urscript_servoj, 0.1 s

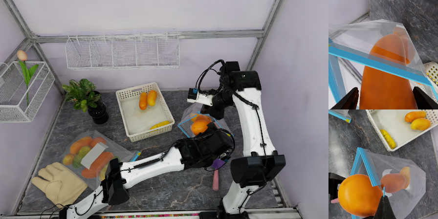R joints 2 101 121 -94 -23 -73, 339 -226 292, 25 41 -88, 96 -25 16, 1. L joints -74 142 144 -44 -51 88, 295 -240 221, 86 -25 -44, -22 61 -76, 76. Camera -121 -60 875, 63 -1 -77, -3 -100 -1
servoj([0.0397, 1.7585, 2.1088, -1.6460, -0.4027, -1.2740]) # right
rq_move(252) # right
servoj([-1.2999, 2.4731, 2.5151, -0.7598, -0.8824, 1.5351]) # left
rq_move(38) # left

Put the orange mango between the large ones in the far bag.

rq_move(255) # right
servoj([-1.2936, 2.4901, 2.5279, -0.7422, -0.8620, 1.5351]) # left
rq_move(16) # left
